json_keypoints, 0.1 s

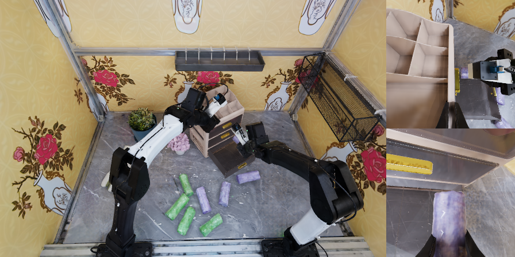R 418 -189 122, 67 9 -74, 48 -81 34, 28. L 439 -55 260, 40 -69 -60, -86 -51 0, 8. Camera -140 63 885, 65 -2 -76, -2 -100 1
{"right": {"points": [337.5, -200.2, 210.7, 406.2, -170.1, 114.0, 429.3, -208.7, 130.2]}, "left": {"points": [390.6, 27.2, 332.9, 427.0, -62.4, 260.4, 451.2, -48.2, 260.5]}}

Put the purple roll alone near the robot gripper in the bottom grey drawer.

{"right": {"points": [338.7, -198.6, 210.4, 414.4, -179.0, 118.9, 424.2, -195.0, 125.7]}, "left": {"points": [389.2, 29.9, 332.2, 428.4, -56.2, 257.6, 445.7, -46.1, 257.7]}}
